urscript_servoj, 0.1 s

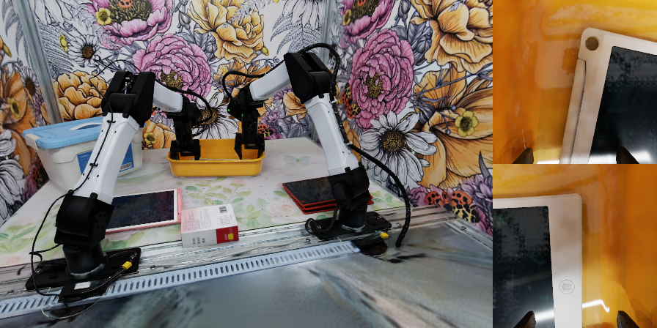R joints 24 121 94 -53 8 39, 413 -143 47, 23 -5 -97, -28 -96 -1, 61. L joints -26 136 113 -50 -6 -21, 476 86 22, 29 -2 -96, -9 -100 -1, 60. Camera -489 86 411, 90 -22 -39, -23 -97 0
servoj([0.4118, 2.1176, 1.6492, -0.9185, 0.1337, 0.6887]) # right
rq_move(88) # right
servoj([-0.4573, 2.3772, 1.9642, -0.8804, -0.1045, -0.3618]) # left
rq_move(91) # left

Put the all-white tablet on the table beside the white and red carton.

servoj([0.4100, 2.1532, 1.5890, -0.7656, 0.1194, 0.6852]) # right
rq_move(89) # right
servoj([-0.4606, 2.3525, 1.8862, -0.7339, -0.0896, -0.3610]) # left
rq_move(89) # left
